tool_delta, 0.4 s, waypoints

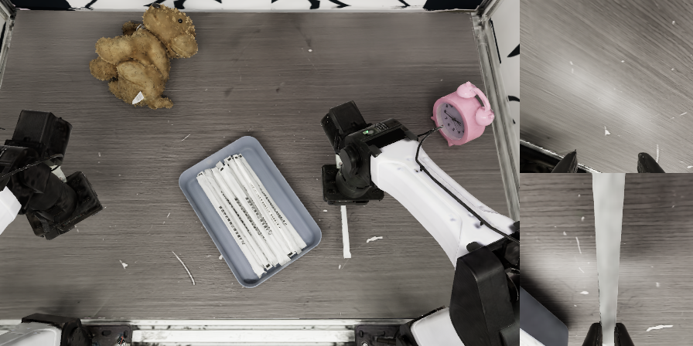R 161 777 216, 0 100 -2, 100 0 2, 7. L -311 721 164, 0 100 -2, 84 1 55, 40. Camera 843, 0 95 32, 100 0 0

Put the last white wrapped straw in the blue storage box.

R505435467500500470498 L500500500500500500501
